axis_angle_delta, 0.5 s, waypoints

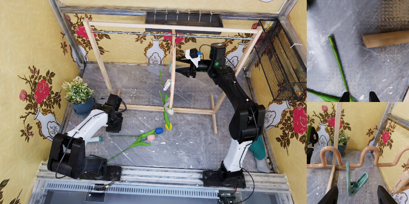R 444 -49 336, 15 98 -15, 96 -11 24, 53. L 229 241 72, 16 -9 -98, 98 -6 17, 25. Camera -175 40 981, 53 2 -85, 5 -100 1

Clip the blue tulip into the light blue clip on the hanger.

right position: 0.0 0.0 0.0; rotation: -0.38 -0.58 -0.73 0.1; gripper: 5.4
left position: -2.5 2.0 -0.7; rotation: 0.34 0.74 0.58 11.0; gripper: 2.6
